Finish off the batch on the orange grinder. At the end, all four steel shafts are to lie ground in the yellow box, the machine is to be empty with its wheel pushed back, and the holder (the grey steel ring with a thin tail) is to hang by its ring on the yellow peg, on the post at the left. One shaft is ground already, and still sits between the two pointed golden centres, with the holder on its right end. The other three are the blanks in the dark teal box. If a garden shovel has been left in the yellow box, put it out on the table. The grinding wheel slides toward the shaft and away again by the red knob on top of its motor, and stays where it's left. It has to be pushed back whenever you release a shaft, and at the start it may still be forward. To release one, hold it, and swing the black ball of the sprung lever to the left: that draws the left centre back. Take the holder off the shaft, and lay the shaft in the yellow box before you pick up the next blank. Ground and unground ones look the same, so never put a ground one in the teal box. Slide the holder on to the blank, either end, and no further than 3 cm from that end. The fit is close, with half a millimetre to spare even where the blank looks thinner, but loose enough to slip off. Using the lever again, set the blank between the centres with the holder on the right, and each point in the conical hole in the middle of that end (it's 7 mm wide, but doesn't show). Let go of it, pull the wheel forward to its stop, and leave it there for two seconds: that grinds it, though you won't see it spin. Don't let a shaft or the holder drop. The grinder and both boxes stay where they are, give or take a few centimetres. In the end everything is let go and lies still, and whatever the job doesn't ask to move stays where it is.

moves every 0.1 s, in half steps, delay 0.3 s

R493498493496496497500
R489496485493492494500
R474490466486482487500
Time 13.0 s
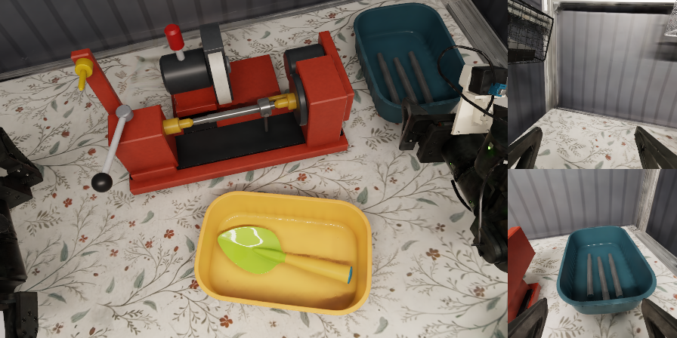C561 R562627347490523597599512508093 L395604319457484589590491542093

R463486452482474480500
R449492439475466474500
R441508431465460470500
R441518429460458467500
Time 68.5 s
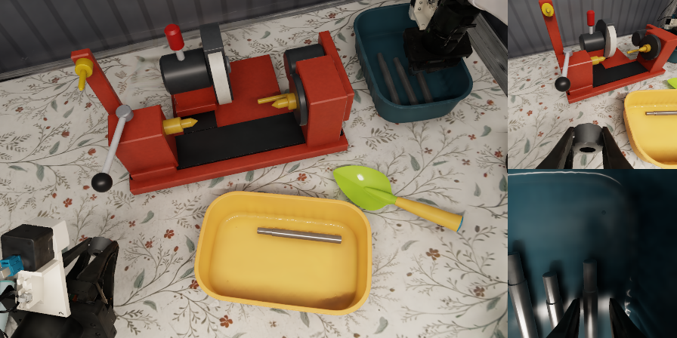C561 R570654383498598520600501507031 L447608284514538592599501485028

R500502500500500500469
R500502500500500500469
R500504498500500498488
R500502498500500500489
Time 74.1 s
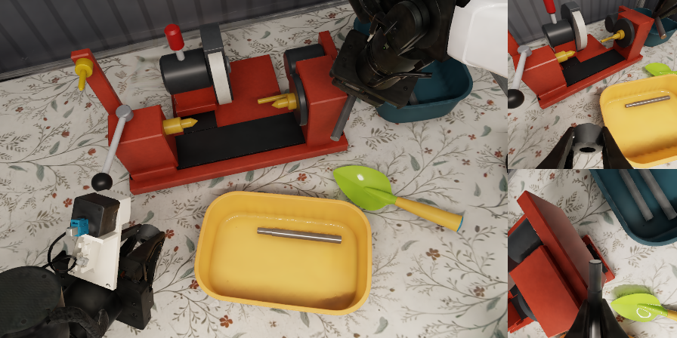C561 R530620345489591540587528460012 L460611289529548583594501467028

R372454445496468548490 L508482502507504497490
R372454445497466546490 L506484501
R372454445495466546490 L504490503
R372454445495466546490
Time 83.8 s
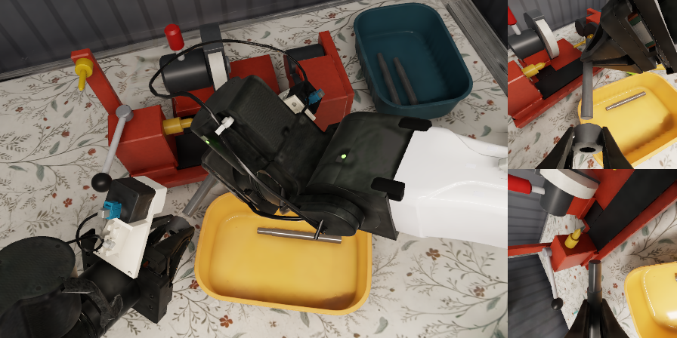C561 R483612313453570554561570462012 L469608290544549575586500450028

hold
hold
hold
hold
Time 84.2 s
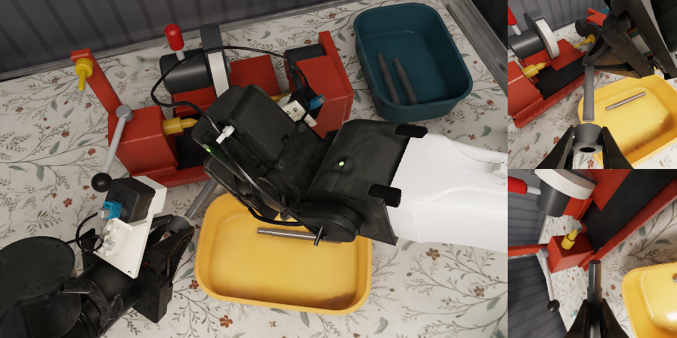C561 R483613313453570554561570462012 L469608290544549575586500450028

hold
L501500504
L502500509500502502490
L505500513
L509498514
L511492515
L511484515
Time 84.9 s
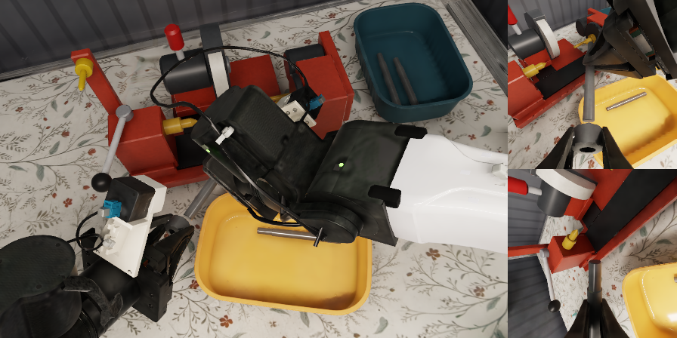C561 R483613313453570555560570462012 L469610291543551575587500450028

L510482510505504497490
L509482508505504497490
L509482508505504497490
L507484506
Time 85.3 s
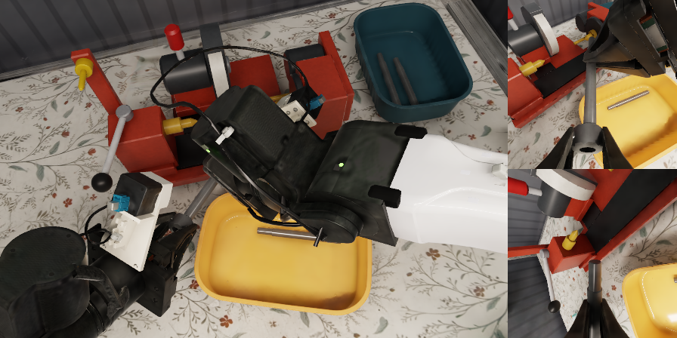C561 R483613313454569555560570462012 L469611292543551574586500450028

L507484506
L507486506
L505488505
L504494503
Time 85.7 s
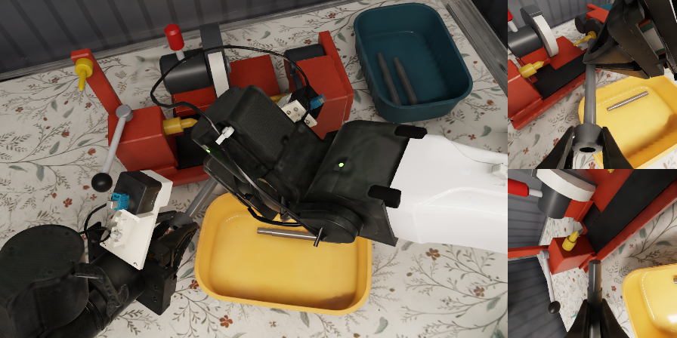C561 R483613314454569555560570462012 L470610292544551574586500449028

hold
hold
L500502500495494493490
L500506500491488484490
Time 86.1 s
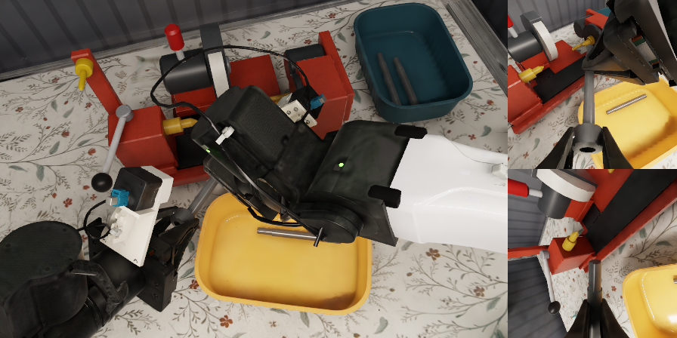C561 R483613314454569555560570462012 L470609293545550574586499449028

L502510500485482474490
L500514502480478467490
L497514504488484479490
L498514502497492493490
L498512500509504508490
L498512502516510520490
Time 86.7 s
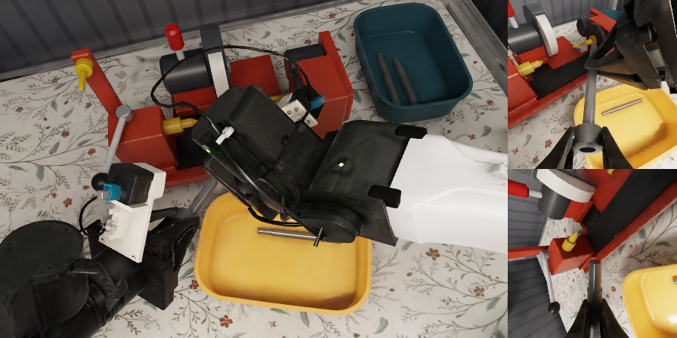C561 R484613314454570556561570462012 L470609293545550574588488455028

L498512502516512520490
R496500497 L496512499513510517490
R496500497 L496510499510506512490
R496500497 L498508500507502506490
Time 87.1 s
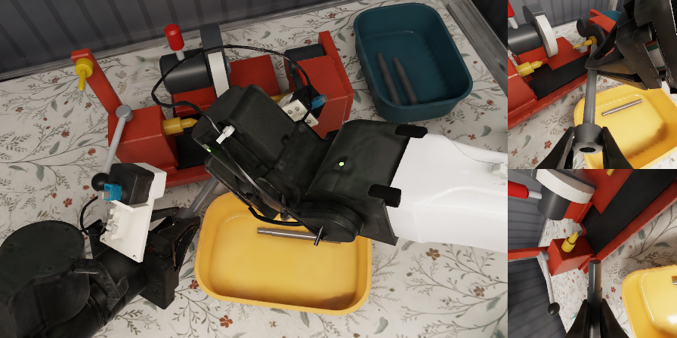C561 R484613314455570556561570462012 L471609293545549575587494451028

R496500497 L498506500
R496498497 L498504500
L498504500
L496504499
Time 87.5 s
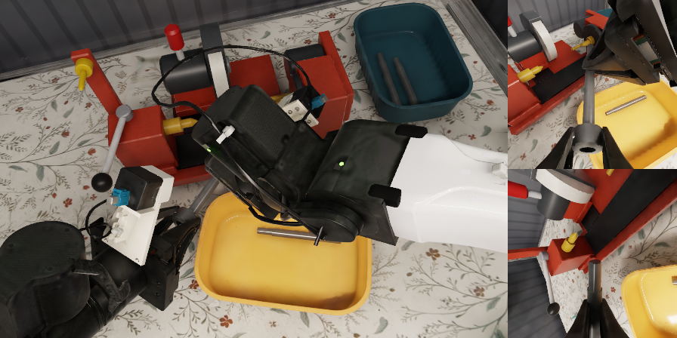C561 R484613314455570556561570462012 L471609293545549575586499449028

L496504501
L496504501
L496504501
L496504499
L498504500
L498502500
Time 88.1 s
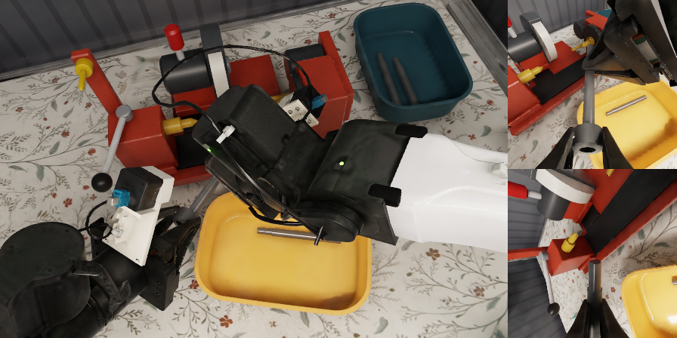C561 R484613314455570556561570462012 L471609293546548575586500448028

hold
L498504500
hold
hold
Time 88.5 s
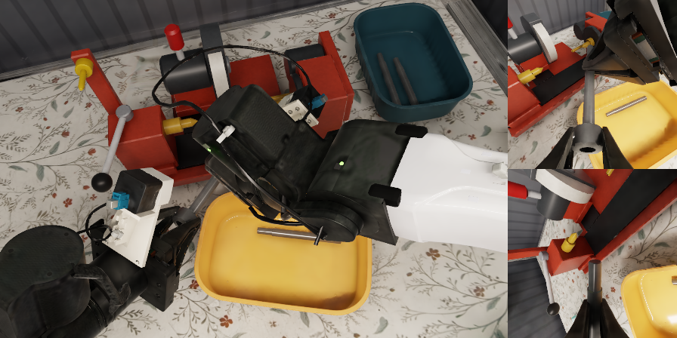C561 R484613314455570556561570462012 L471609293546547575586500448028

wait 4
L498502500502500498490
L498502500505500497490
L500502502507500495490
L500502502509500496490
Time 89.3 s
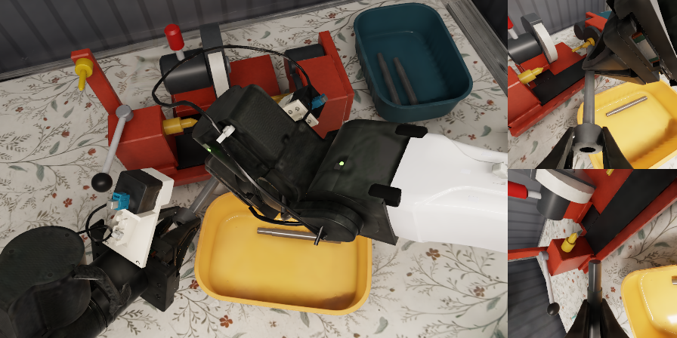C561 R484613314455570555561570462012 L471609293545547576586500449028

L501500504509500494490
L501500504511500494490
R503500505 L501498504511500494490
R503500505 L501498504512500492490
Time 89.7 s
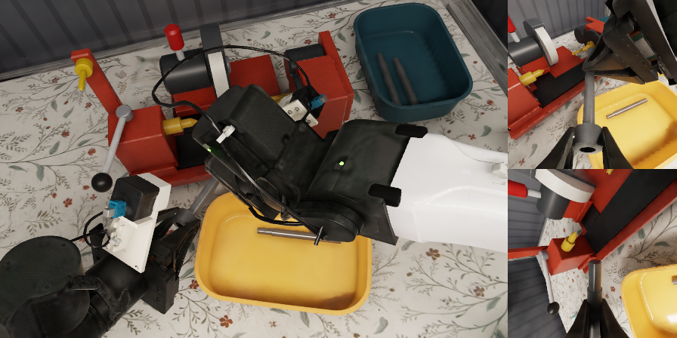C561 R483613313453570554561570462012 L471610293547542578586500449028

R504500503 L501498504512500492490
R503500505 L503496505510500492490
R503500505 L503496505509500494490
R505500505 L503496507507500493490
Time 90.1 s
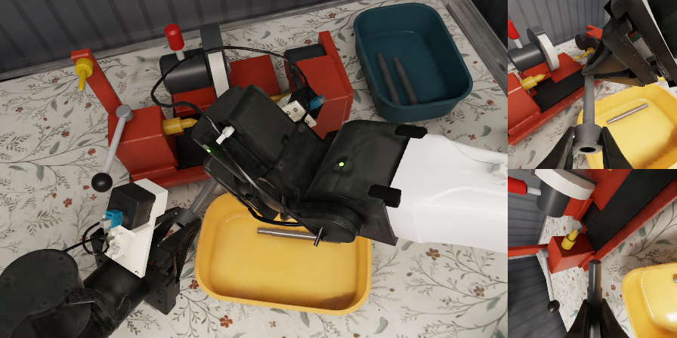C561 R483613313453570554561570462012 L471610293548535581586501449028

R507500506 L505498507507502493490
R509502508503504496490 L507500507507502493490
R513502509503506496490 L507500506507502493490
R512502511503506495490 L509500506507502493490
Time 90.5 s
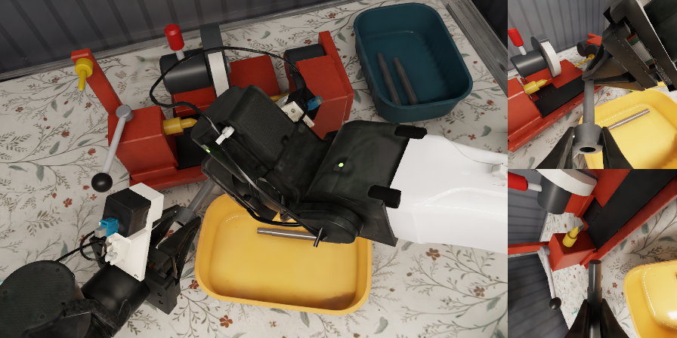C561 R482613312451569553560571463012 L471609294548530582586501449028

R514502511503506495490 L509500508505502495490
R512502511503506496490 L510500512503502496490
R513502509501504496490 L510500512
R511502508 L510500512501502496490
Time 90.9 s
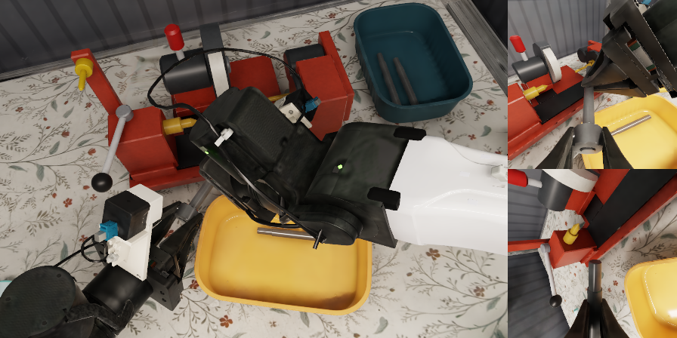C561 R482613312451569553560571463012 L471609295549524584586501449028

R509502506 L509498508
R505502503 L507498506
R504502501 L504498503
L504498503
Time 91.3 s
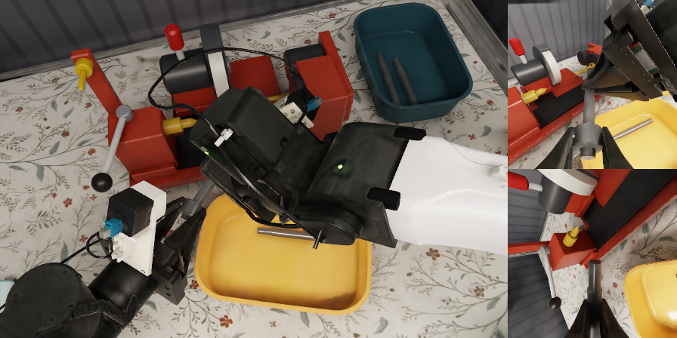C561 R482613312452569554560571463012 L472610296549523584586501449028

L504498503
L504498503
L504498503
L504496503
L504496503
L502496502
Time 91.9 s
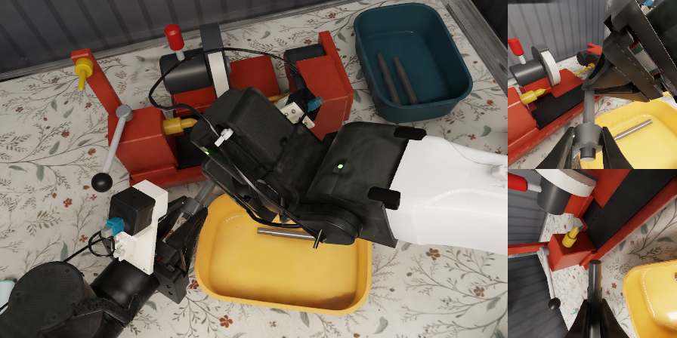C561 R483613312453570554561570462012 L473610296550523584586500449028

L502494502
L502494502
L502494500
L502494500
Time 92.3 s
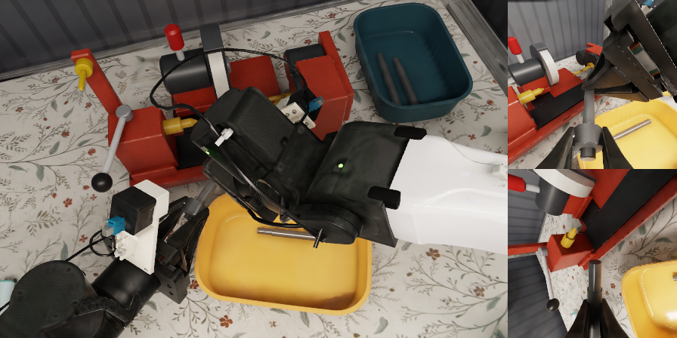C561 R483614313453570554561570462012 L473610296550523583586500449028

L500496500
L500496500
L500496500502500500508
L500496500
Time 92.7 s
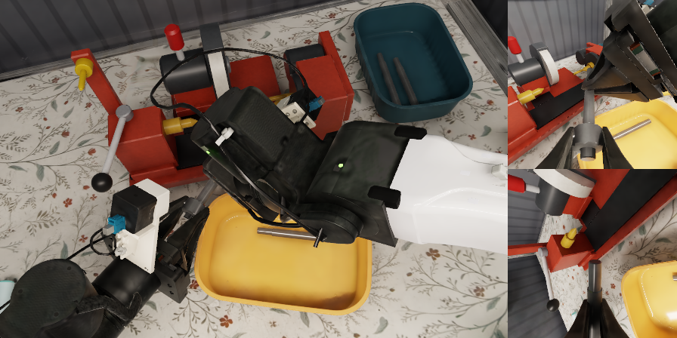C561 R483614313453570554561570462012 L473610297550524583586500449028

L500496500
L500496500
L500496500
L498496502502500500516
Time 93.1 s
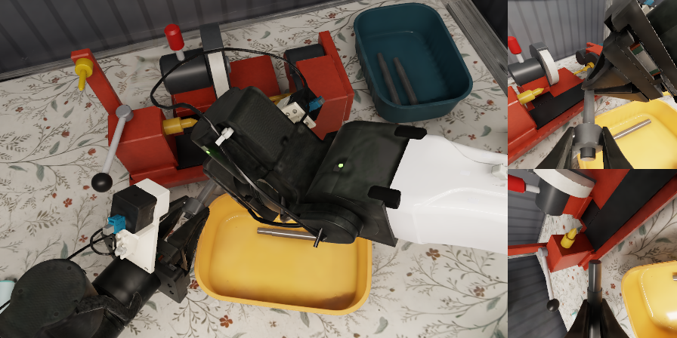C561 R483614313453570554561570462012 L473610297550524583586500449029

L500496500502500500516
R496496501 L500500498500500500510
R493492503503502505490 L499516494
R491490504503502507490 L497524495493500505500
R491492504503502507490 L497524493493502505500
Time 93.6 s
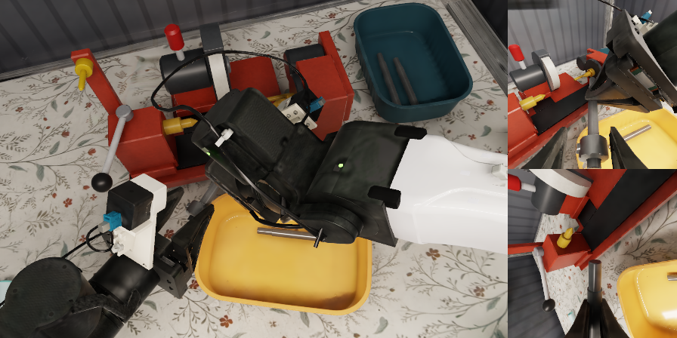C561 R484615312454572553563568462012 L473606297550519584586500449044

R493492505503502507490 L497524493493502505500
R493492505 L498524491493502505500
R497496504 L492520480495502503500
L484518470
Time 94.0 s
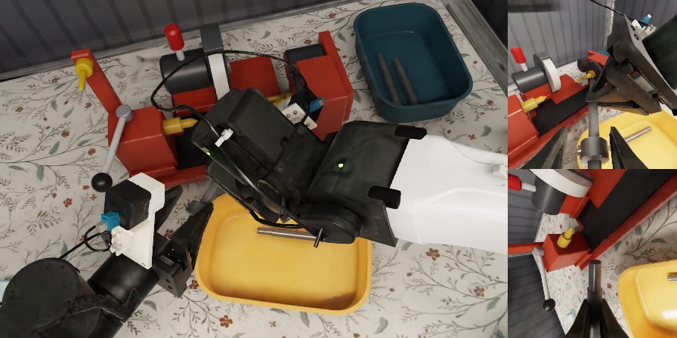C561 R483614312453571553562569463012 L473607297550520584586500449044

L473514462493498503500
L465512460491496504500
R502502498 L455518479478488508505
R502504498 L446530495467482512505
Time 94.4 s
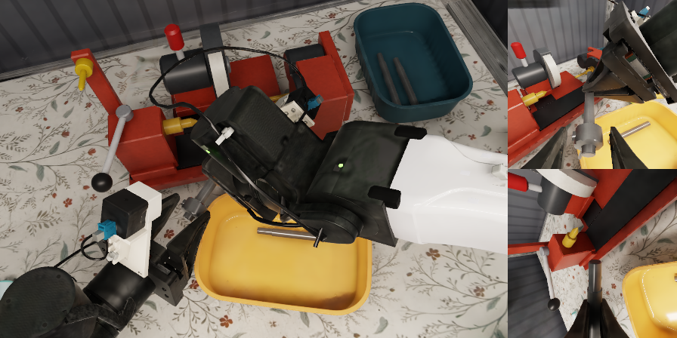C561 R482613313452569554561570463012 L471607294550520584586500449044

R504504499499496496490 L440538512456476516500
R505504497497492493490 L438528522452472513500
R507504495493478486490 L436522524452468513500
R510506492489466482490 L436528524449468512500
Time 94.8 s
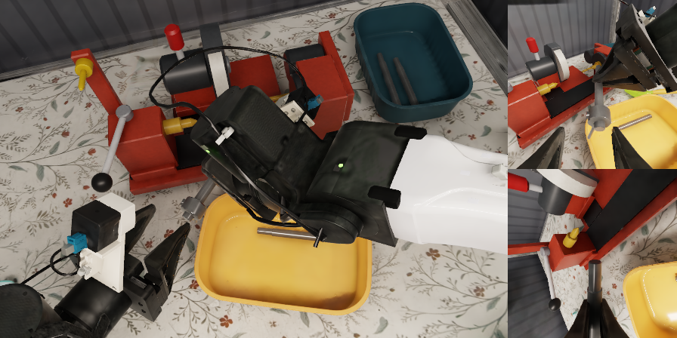C561 R482613313452569554561570463012 L464607292543529586590499456048

R510504492489456475490 L435534519446468514500
R505502487489448473490 L431534517449466512500
R502506482488444471490 L432530515449466512506
R502520478486442467490 L432530513451466512506
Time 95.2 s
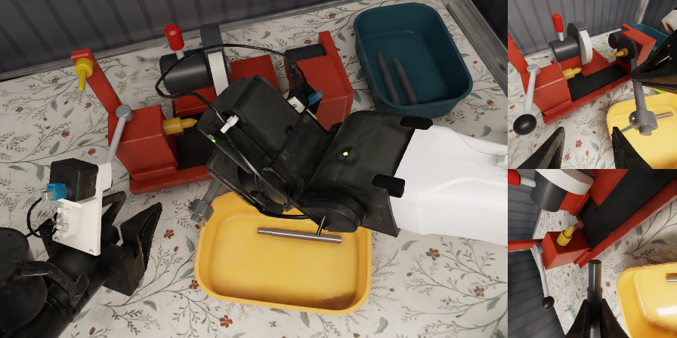C561 R485614313452574547567566466012 L454606298527548583596497471048

R507530475487440463490 L436530515453468511500
R511534474487440463490 L442534515457470510500
R514530472489440463490 L456546517466478507500
R515526475489440463490 L471554523474484505500
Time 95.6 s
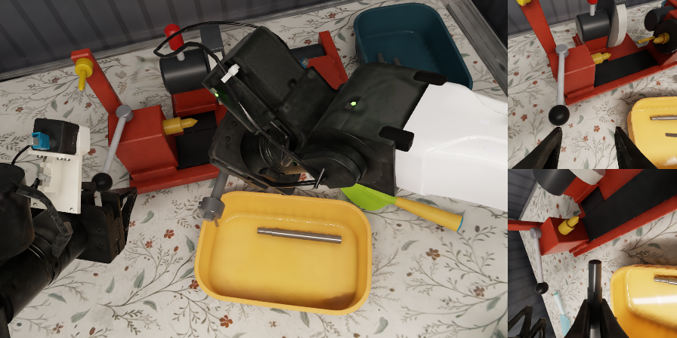C561 R485611314451580535580557482012 L445607303511566574599499487054

R515526475491440463490 L485556525483490503500
R518526473493440462490 L494550531491494502500
R522528472493442462490 L496528530
R524530472493442462490 L497514526
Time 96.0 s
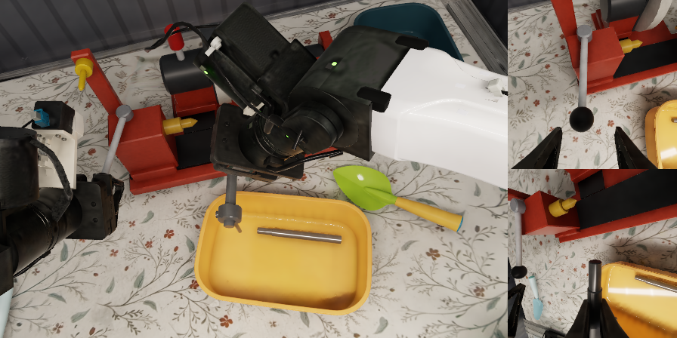C561 R486612313456587523589545503012 L440615307502577564600501496054

R524528472495442462490 L496506518
R526528473496442460490 L496506511
R526528473498442461490 L494508507
R528528475500442461490 L495508505
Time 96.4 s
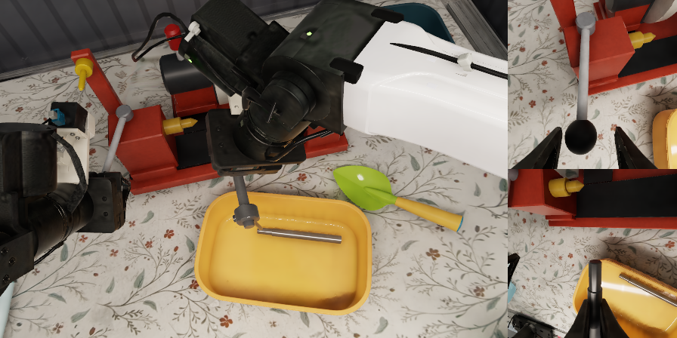C561 R487612312465592515591530529012 L440618310502577564600501496054

R530528475504442460490 L495508505
R528528473504442460490 L497508504
R525526477506442460490 L497504504498498500486
R522524482508442463490 L500498502500498498486
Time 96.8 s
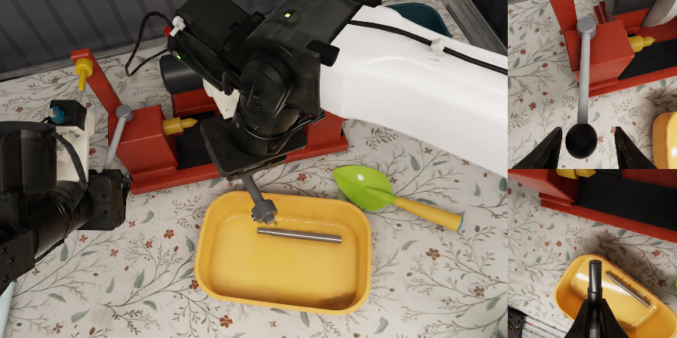C561 R488613312473595512586519548012 L439618310501577564600501496054

R517522497512442464490 L498496502500500498478
R508520510513442464490 L498496502500502498485
R500518522515442464490 L487496503500514498488
R496518528515442466490 L480496506500528498494
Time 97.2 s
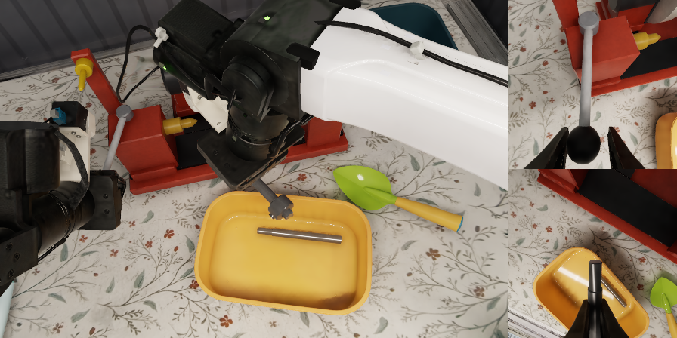C561 R489613313481597516571502571012 L439619311500578563600502498031

R498520528515442466490 L469496510500540498494
R498520528517442467490 L463496513502550498494
R498518530519442469490 L462494517502554498504
R495518534521442469490 L461494521502556500500
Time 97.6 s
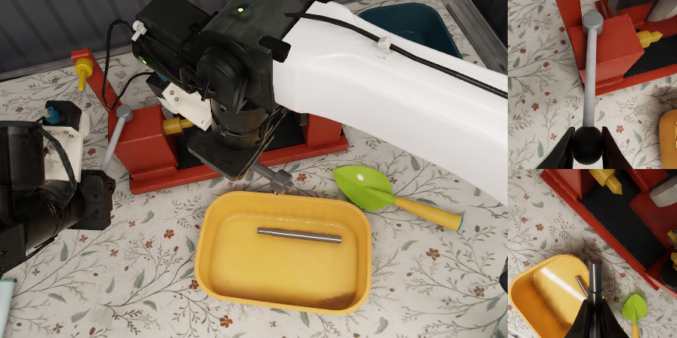C561 R485612319484596523554489583012 L435619311506578562599501489028

R490518537522442474490 L462494525504558501500
R485516542523444476490 L463496529506558501500
R483516545524444480490 L467494532506558499500
R481518545524444480490 L468494534508556500500
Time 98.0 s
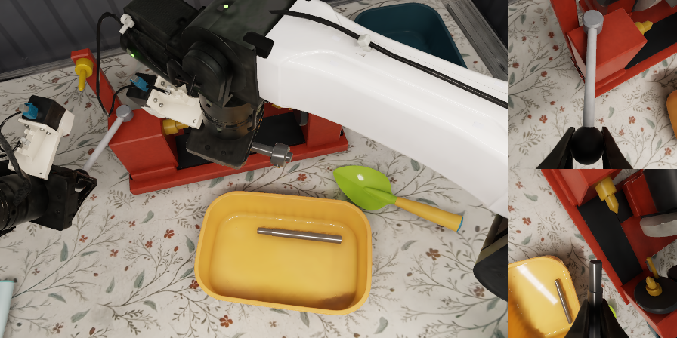C561 R483611324485594530530475592012 L428619313523579557593499465028

R482522549526444483490 L478496530508546500500
R486526550524446482490 L487496526510538500500
R488538549519454486490 L496496518508524500500
R488538547516460491490 L502496513508518500500
